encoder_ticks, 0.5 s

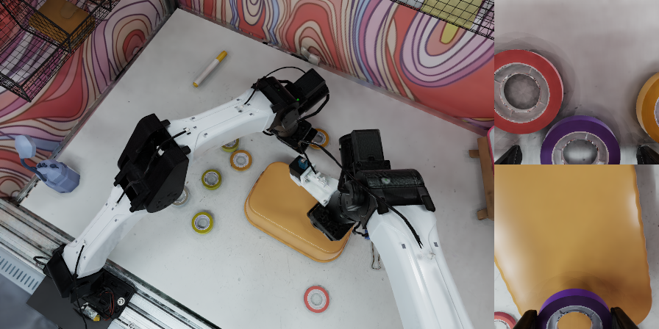R joints 31 114 99 -68 -8 -42, 341 -72 112, 4 17 -98, 96 -28 -1, 52. L joints -25 145 127 -54 -4 -15, 513 81 14, 30 -5 -95, -15 -99 0, 81. Camera 142 -12 742, 32 18 -93, 47 -88 -1
2405,3349,3175,1278,1960,1565,52,1764,3700,3488,1434,1998,1876,81

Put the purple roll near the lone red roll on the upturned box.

2402,3348,3103,1370,1957,1561,42,1765,3711,3493,1429,2000,1877,82
